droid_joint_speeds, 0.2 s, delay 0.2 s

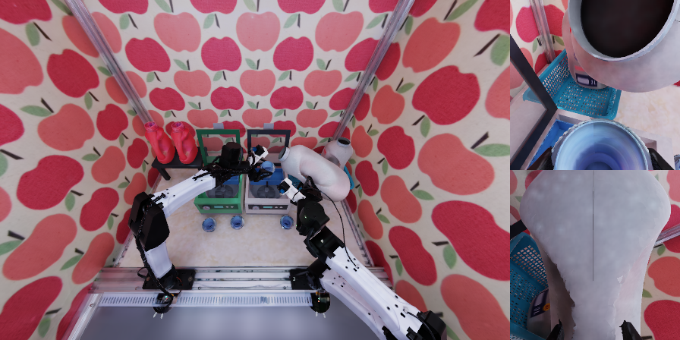R joints 33 43 30 13 46 -63, 294 -255 303, 98 -22 -1, -9 -44 89, 42. L joints -36 110 94 -6 36 13, 388 -109 279, 25 -92 -31, -96 -26 2, 65. Camera -52 -55 797, 64 0 -77, 0 -100 0

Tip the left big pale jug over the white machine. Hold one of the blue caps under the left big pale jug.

[0.33, 0.05, 0.26, -0.16, 0.36, -0.87, 1.00, 0.00, 0.00, 0.00, 0.00, 0.00, 0.00, 0.74]
